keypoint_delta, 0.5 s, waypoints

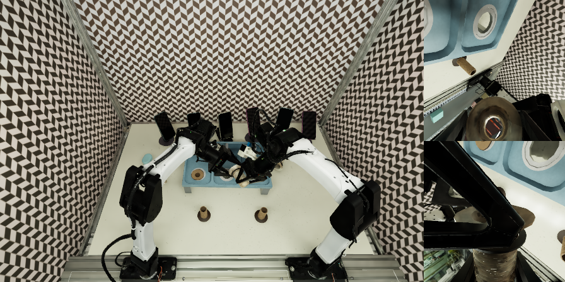R 107 679 363, -61 76 -21, 73 65 22, 37. L 80 687 419, 82 51 -23, 56 -74 37, 56. Camera 892, -1 78 63, 100 1 0

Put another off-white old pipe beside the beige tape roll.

R500500501480483494523520506 L500502501490513493509487506
